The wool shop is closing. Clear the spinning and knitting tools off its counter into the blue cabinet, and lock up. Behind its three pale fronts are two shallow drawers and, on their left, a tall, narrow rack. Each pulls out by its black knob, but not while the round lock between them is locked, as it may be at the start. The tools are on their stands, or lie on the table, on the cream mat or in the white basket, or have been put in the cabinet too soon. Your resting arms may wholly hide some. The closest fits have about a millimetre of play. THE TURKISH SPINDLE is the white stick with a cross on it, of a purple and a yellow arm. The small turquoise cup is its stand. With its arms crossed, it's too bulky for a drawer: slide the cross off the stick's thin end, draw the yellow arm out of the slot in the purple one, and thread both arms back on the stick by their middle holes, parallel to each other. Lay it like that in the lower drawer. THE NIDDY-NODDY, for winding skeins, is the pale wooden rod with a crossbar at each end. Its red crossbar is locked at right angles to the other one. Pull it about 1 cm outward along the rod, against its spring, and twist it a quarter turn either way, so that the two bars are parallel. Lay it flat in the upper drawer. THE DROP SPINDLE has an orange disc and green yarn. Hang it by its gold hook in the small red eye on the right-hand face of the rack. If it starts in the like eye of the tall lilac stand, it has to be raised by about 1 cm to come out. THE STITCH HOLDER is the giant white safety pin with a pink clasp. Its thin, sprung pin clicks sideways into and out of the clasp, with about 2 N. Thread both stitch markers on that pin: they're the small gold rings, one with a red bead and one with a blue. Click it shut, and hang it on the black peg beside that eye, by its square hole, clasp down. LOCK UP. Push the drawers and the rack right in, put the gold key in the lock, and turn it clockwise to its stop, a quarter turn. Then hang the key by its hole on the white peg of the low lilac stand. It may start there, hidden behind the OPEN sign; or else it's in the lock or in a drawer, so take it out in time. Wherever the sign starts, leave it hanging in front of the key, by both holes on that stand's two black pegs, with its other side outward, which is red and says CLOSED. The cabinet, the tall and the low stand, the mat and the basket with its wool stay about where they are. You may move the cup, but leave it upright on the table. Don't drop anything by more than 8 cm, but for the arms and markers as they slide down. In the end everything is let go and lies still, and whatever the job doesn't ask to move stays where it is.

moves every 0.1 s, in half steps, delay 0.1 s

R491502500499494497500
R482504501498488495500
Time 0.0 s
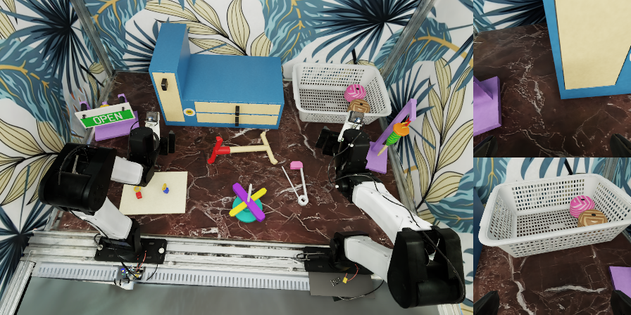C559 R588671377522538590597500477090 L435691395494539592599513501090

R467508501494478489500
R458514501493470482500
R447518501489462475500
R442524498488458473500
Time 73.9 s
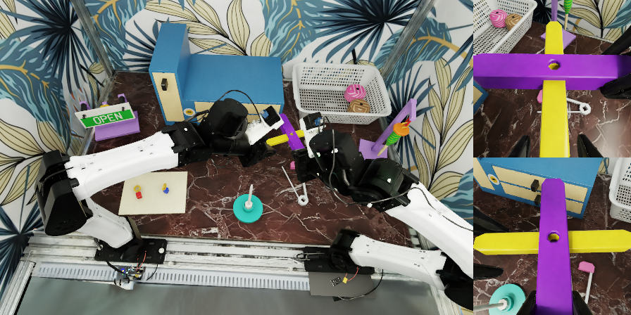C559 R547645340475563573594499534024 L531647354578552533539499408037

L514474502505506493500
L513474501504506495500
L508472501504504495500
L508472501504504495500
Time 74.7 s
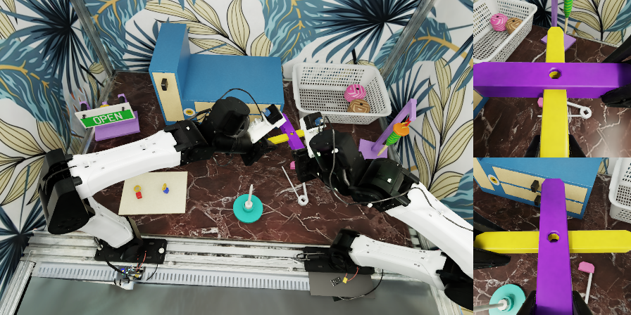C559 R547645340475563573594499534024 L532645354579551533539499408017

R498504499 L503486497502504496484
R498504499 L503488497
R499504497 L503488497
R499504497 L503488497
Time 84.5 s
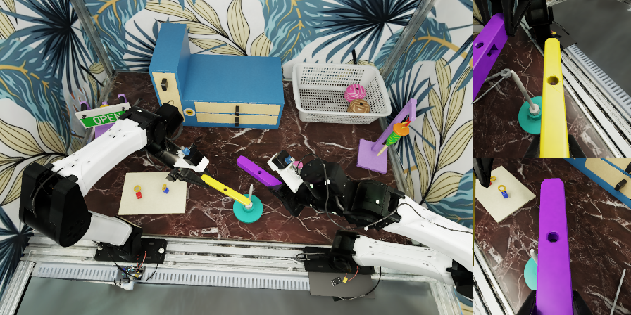C559 R533660322443566548562496578024 L494659329580547462452512413017

R476500485503484508490 L484506471474508510490
R480504485501486507490 L483506473473504512490
R480506485501486507490 L485506474470500513490
R480504485501488507490 L484506476470500513490
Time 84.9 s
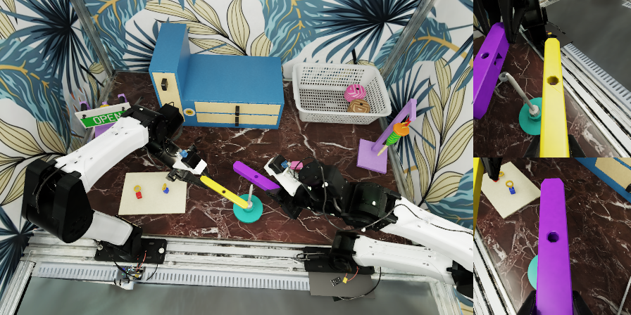C559 R532662321441566546559496581024 L494659329579546460449514415017

R481502487501490507490 L486504476470500513490
R482500490501490507490 L488502477474500510490
R486496492501492507490 L490496478481500509490
R486494492501492507490 L491494481486498507490
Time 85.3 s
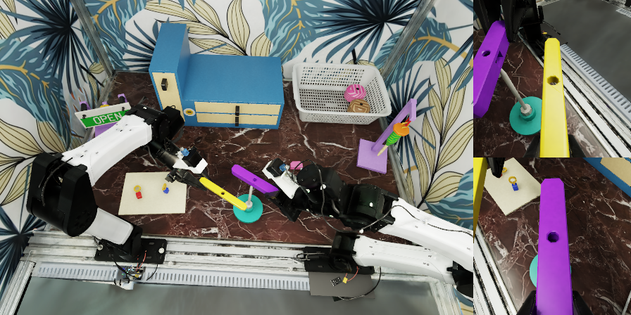C559 R531663321440566545557496582024 L493661328577546456449505414017

R486492492503494508490 L494494484489498504490
R487492494501494507490 L496496489493498501490
R487492494501494507490 L498496495
R487492494501494507490 L500498496
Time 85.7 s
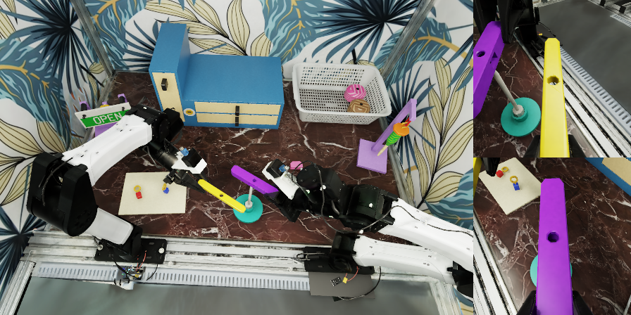C559 R531663321440566545556496582024 L493660326577545455449501414017

R489492495501496507490 L499498497
R493494497500496504490
R495496498
hold
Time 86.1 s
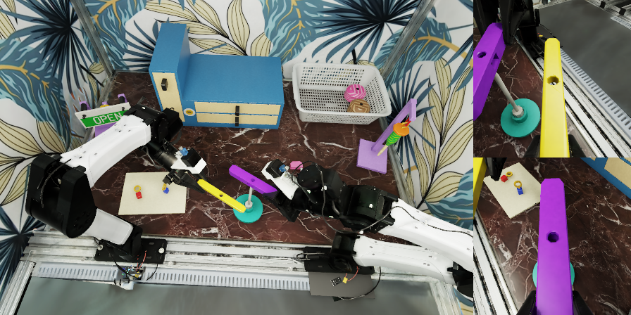C559 R530663320437564544555497584024 L492659326577545455449501414017

L500504500
L500504500
hold
hold
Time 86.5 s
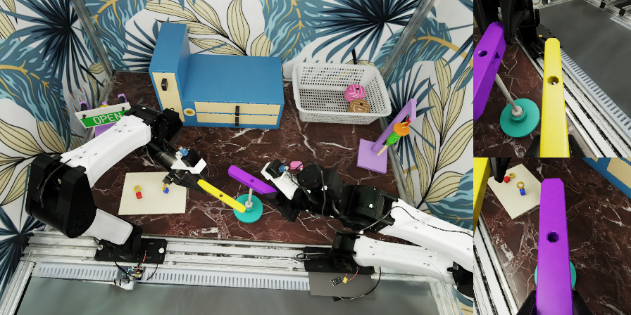C559 R529662320436564543554498584024 L492660326577545455449500414017

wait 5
R500500500
R500502500499500502490
R500506500
R499512502
R499518502
R499522502
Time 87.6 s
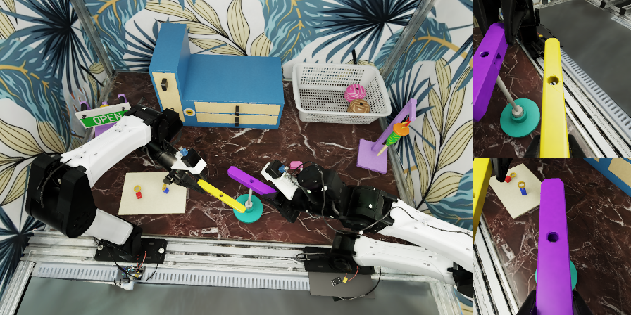C559 R529664320436564542554498584024 L492660326577545455449500414017

R498522504
R498522504
R498524504500500504490
R498526504
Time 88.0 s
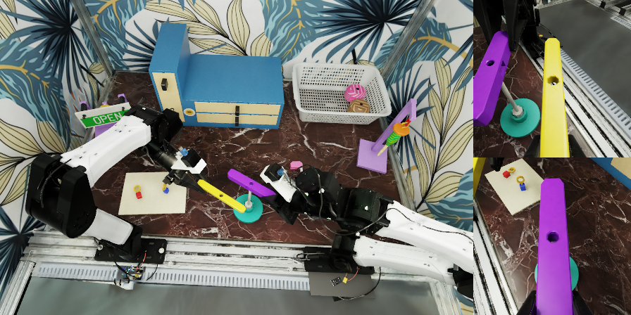C559 R529667320436564542554498584024 L492660326577545455449500414017

R500528504
R498528505
R498526505
R497518503
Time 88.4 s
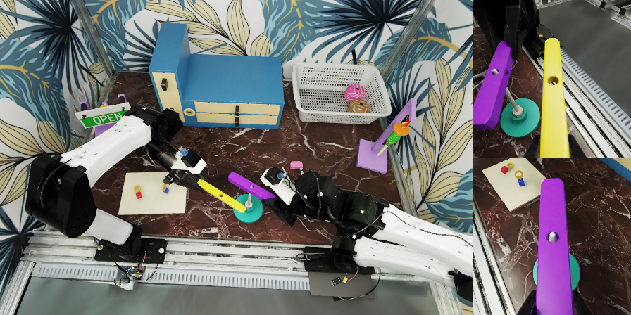C559 R530672320436564542554499584024 L492660326577545455449500414017

R497514503
R498514504
R499518502
R501518503500502500490
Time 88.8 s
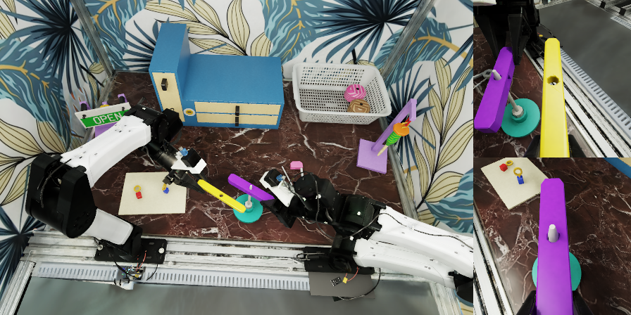C559 R530675320435564542554499584024 L492660326577545455449500414017

R501516503
R499516502
R499512502
R499508502
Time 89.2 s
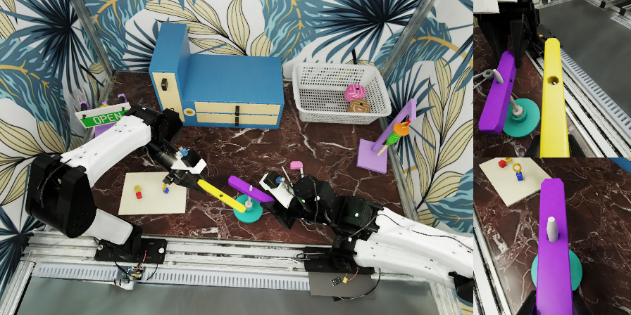C559 R530677320436564542554499584024 L492660326577545455449500414017

R499504502
hold
R501504503
R501506503
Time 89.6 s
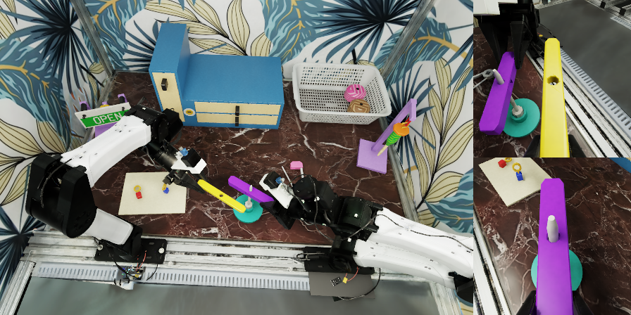C559 R529677320435564542554499584024 L492660326577545455449500414017

R501504503
hold
hold
hold
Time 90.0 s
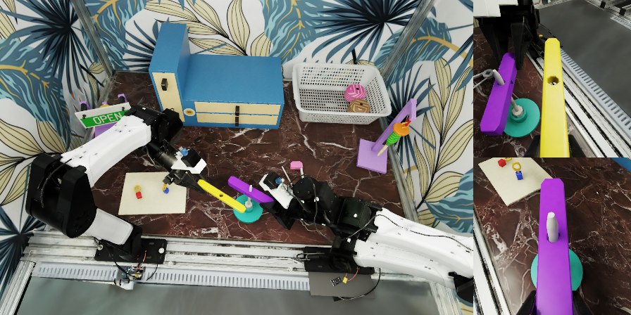C559 R529677320435563542554499584024 L492660326577545455449500414017

hold
hold
R502502501500500500519
R502500501500500500519
R502500501500500500517
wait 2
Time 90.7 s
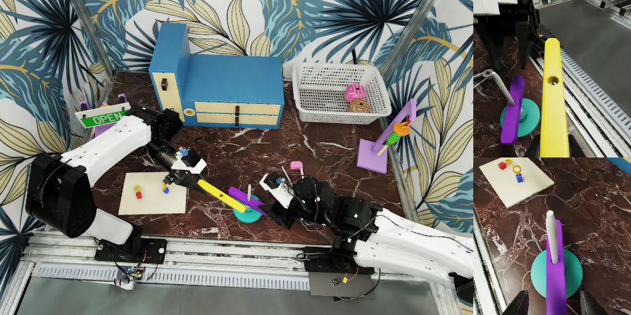C559 R529677320434562543554499584041 L492660326577545455449500414017

hold
R504508495498500495500
R507514494497500492500
R522512486494500489500
R533510480493500486500
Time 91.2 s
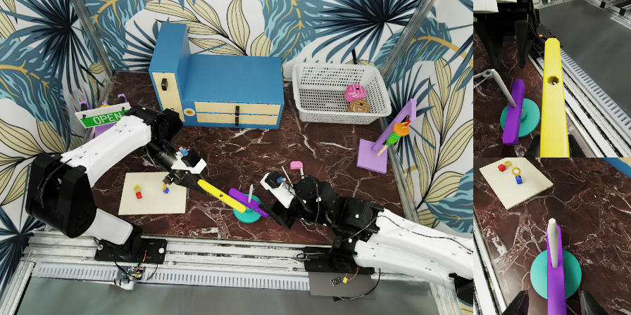C559 R530677320435563543554499584041 L492660326577545455449500414017

R543480473494500489500
R546448470496500494500
R534446478
R526442485 L511500509503502499490
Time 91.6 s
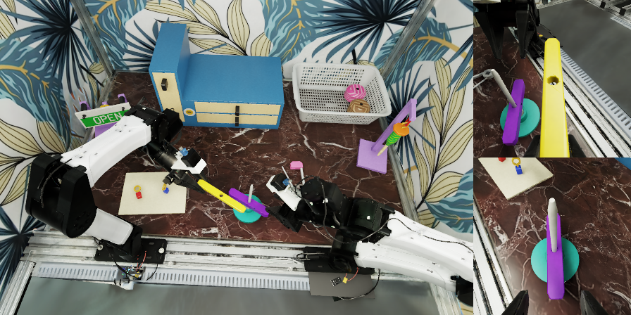C559 R535670317435563543554499584041 L492660326577545455449500414017

R520446489495502491500 L522500519506502496490
R517428490497500492500 L534500528508502492490
R510416491 L548494534508500491490
R507420494499500497500 L560488537507500490490
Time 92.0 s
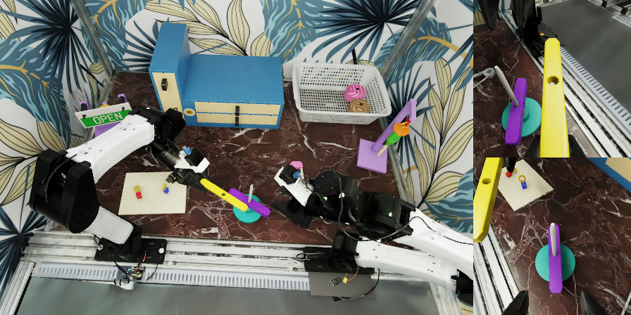C559 R537659316435563543554499584041 L495662328577545455449500414017

R504430495 L565486537502500490490
R506448496 L555486533501500492490
R506460496497500497500 L552488531499498493490
R504470495 L547488527
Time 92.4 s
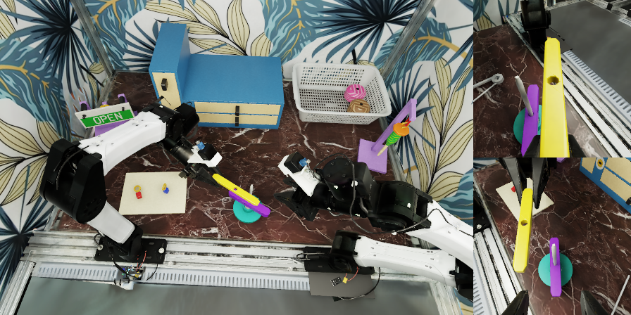C559 R536648317434562543554499584041 L503662332578543454449500414017

R504474495 L546488525498500495490
R502476495499500497500 L542488523
R502480495 L537488521
R504488495 L530490516501500494490
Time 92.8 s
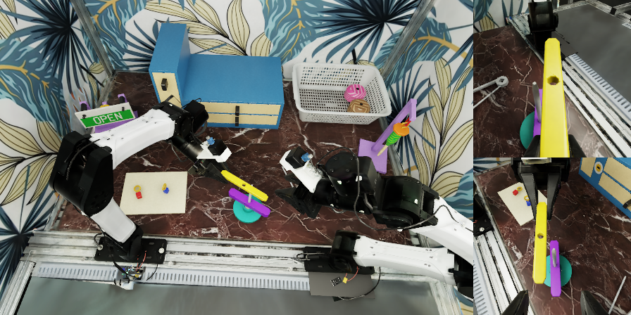C559 R536644316434562543554499584041 L508663335578542453449497414017

R503492497 L525492513
R503496497 L525496513500500496490
R503496499 L522494510
R503494499 L518494508502502495490
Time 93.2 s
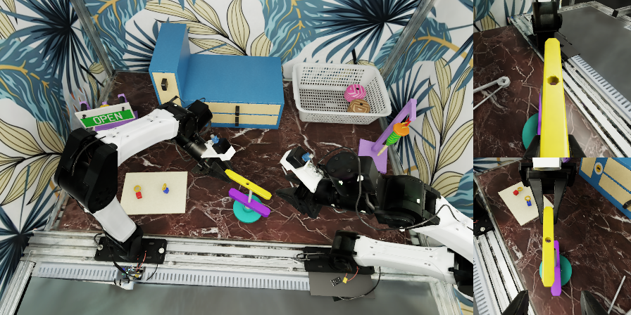C559 R536644316434562543554499584041 L510665336578541452450495414017

R501494498 L515494506505502493490
R501496498 L515492506505502493490
L513492506505502493490
L511490505504502495490
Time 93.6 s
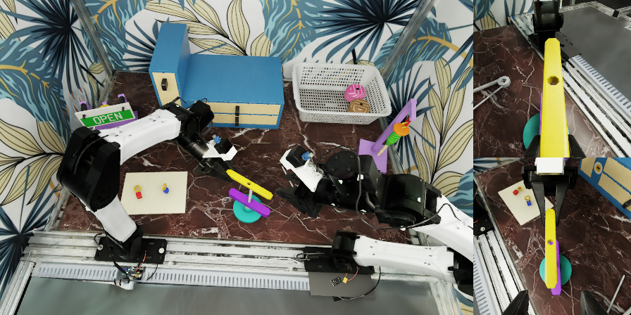C559 R536643316435563543554499584041 L510665337578541452450495414017

L512490503504502495490
L510490502504502495490
L510490502504502495490
L509490504504502495490
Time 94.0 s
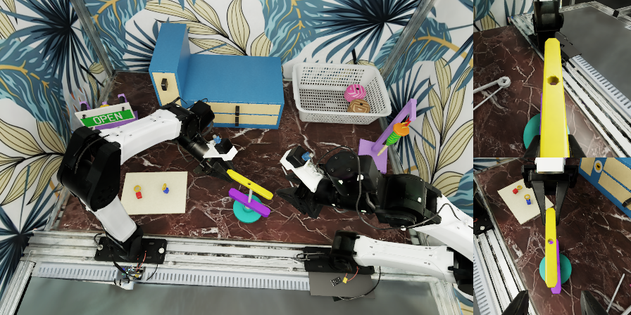C559 R537643316435563543554499584041 L511665336578540452449496414017

L507490505
L505494504
hold
hold
